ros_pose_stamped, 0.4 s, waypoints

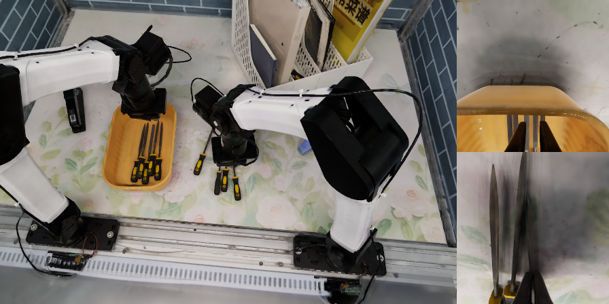R 205 -53 13, -4 -1 -100, 20 -98 0, 4. L 303 169 55, 12 1 -99, 9 -100 0, 17. Camera -96 -63 710, 43 3 -90, 9 -100 0
right_pose: {position: {x: 0.2054, y: -0.0525, z: 0.0133}, orientation: {x: 0.995, y: 0.098, z: -0.022, w: 0.002}}
right_gripper: {position: 0.0037}
left_pose: {position: {x: 0.3032, y: 0.1694, z: 0.0551}, orientation: {x: -0.997, y: -0.047, z: -0.058, w: 0.001}}
left_gripper: {position: 0.0166}

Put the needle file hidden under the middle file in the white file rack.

right_pose: {position: {x: 0.2073, y: -0.0525, z: 0.0527}, orientation: {x: 0.995, y: 0.095, z: -0.023, w: 0.005}}
right_gripper: {position: 0.0000}
left_pose: {position: {x: 0.3030, y: 0.1746, z: 0.0828}, orientation: {x: -0.997, y: -0.046, z: -0.055, w: -0.001}}
left_gripper: {position: 0.0165}
